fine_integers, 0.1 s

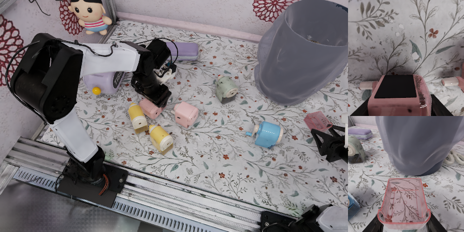R 299 -342 84, 78 51 -36, 54 -84 -2, 54. L 299 200 48, 18 -8 -98, -41 -91 0, 63. Camera -134 -5 695, 50 16 -85, 28 -96 -2
29930,-34220,8395,-22531,-6429,-15443,5374,29912,19984,4792,30162,-6408,2975,6272

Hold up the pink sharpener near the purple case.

29927,-34215,8395,-22540,-6417,-15436,3309,29768,20034,4629,30233,-6418,2833,2955
